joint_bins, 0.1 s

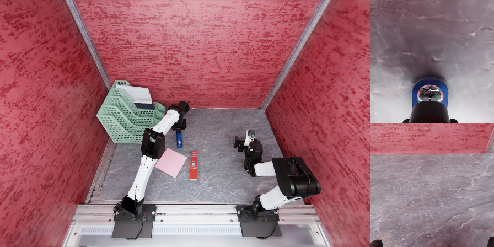R joints 3 91 19 54 10 1, 390 -314 111, 95 -12 -29, -11 -99 5, 88. L joints -23 148 138 -68 -6 -29, 507 102 52, 23 1 -97, 10 -99 2, 29. Camera -122 68 890, 63 -1 -78, 0 -100 1

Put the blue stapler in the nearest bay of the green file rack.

128 128 128 128 128 128 255 128 128 131 125 128 128 0
